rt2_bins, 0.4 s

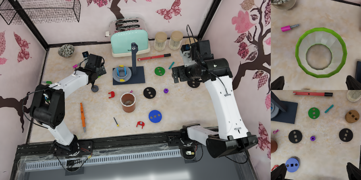R 256 -279 287, 49 7 -87, 15 -99 0, 96. L 434 198 109, 65 22 -73, 30 -95 -1, 95. Camera -133 -28 915, 45 -3 -89, -8 -100 -1

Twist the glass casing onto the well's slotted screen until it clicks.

0 128 128 128 128 128 128 0 133 125 121 127 128 131 2
